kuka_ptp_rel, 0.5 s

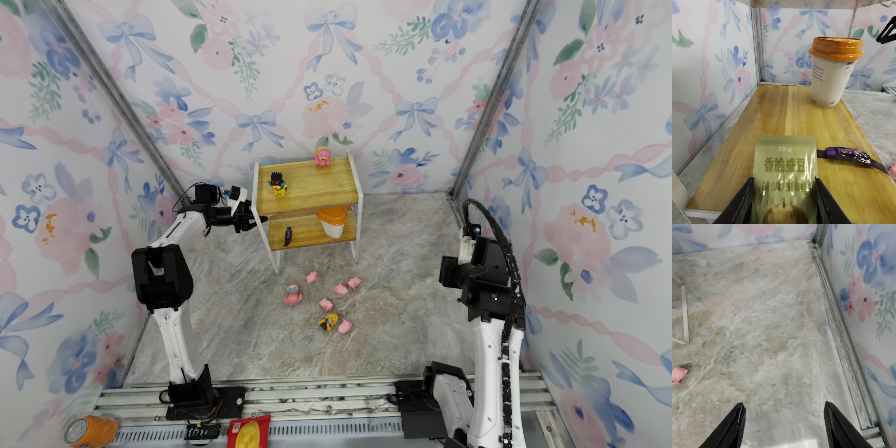R joints -17 51 62 -56 -5 -4, 249 -365 260, 69 -13 -71, -18 -98 0, 55. L joints 4 128 106 -34 80 55, 499 174 205, 15 -98 -14, -99 -15 2, 42. Camera -100 -71 892, 62 1 -78, -3 -100 -3

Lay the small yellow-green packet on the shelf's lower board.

L: PTP_REL {A1 -3.00, A2 -0.93, A3 -3.74, A4 13.18, A5 -1.94, A6 -10.65}
L: GRIP(41.7)
